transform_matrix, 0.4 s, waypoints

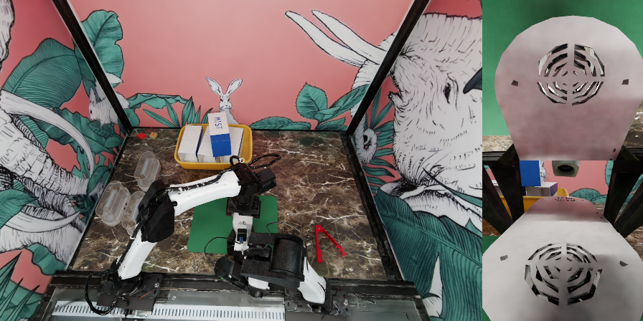R 206 -54 43, 99 3 -16, 3 -100 1, 61. L 240 -52 95, -1 1 -100, 0 -100 -1, 70. Camera -106 -73 878, 60 5 -80, 8 -100 0
right matrix: 0.155 0.028 0.988 0.206 0.012 -1.000 0.027 -0.054 0.988 0.007 -0.155 0.043; gripper: 0.061
left matrix: 1.000 -0.001 -0.009 0.240 -0.001 -1.000 0.012 -0.052 -0.009 -0.012 -1.000 0.095; gripper: 0.070

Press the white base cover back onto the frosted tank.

right gripper: 0.020
left matrix: 1.000 0.007 -0.005 0.239 0.007 -1.000 0.008 -0.054 -0.005 -0.008 -1.000 0.090; gripper: 0.029
